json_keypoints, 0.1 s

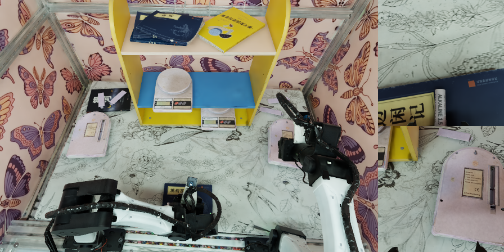R 294 -334 202, 70 0 -71, 0 -100 0, 60. L 155 -15 35, 75 -10 -65, -14 -99 -1, 37. Camera -98 -27 848, 57 4 -82, 6 -100 -1
{"right": {"points": [209.9, -334.4, 287.3, 293.7, -294.3, 201.5, 294.1, -373.9, 201.6]}, "left": {"points": [64.8, -3.0, 113.2, 150.9, -43.4, 34.6, 159.0, 13.0, 35.1]}}

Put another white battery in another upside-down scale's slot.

{"right": {"points": [209.9, -334.4, 287.3, 293.6, -293.9, 201.4, 294.0, -374.3, 201.5]}, "left": {"points": [67.3, -6.7, 100.9, 154.0, -47.1, 23.1, 162.0, 9.1, 23.5]}}
